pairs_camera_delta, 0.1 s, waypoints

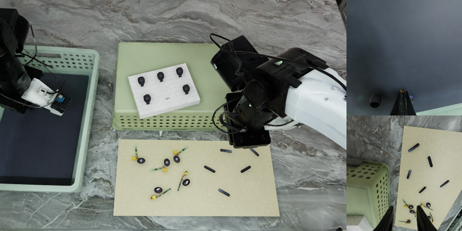R 128 35 653, -6 35 94, 11 93 -34, 33. L -335 -24 750, -8 46 88, -32 83 -46, 3. Camera 712, 6 -44 -90

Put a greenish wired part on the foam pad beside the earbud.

R: position x=+0 y=+0 z=+0 rotation rx=-0.3 ry=-0.2 rz=+0.2 | L: position x=+10 y=-7 z=+3 rotation rx=+1.0 ry=+1.0 rz=-0.7 grip=-3
